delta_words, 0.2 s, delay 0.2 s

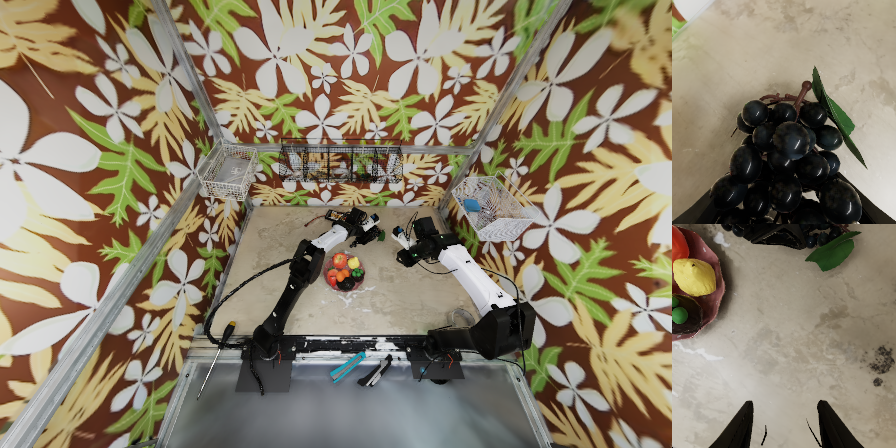R 278 719 418, -20 92 34, 82 -4 57, 49. L 172 838 622, 63 70 34, 45 4 -89, 67. Camera 885, 0 77 63, 100 0 0

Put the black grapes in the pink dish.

R open 1 L left 59 up 92 near 90 tipaway 2 cw 11 tipright 1 close 41
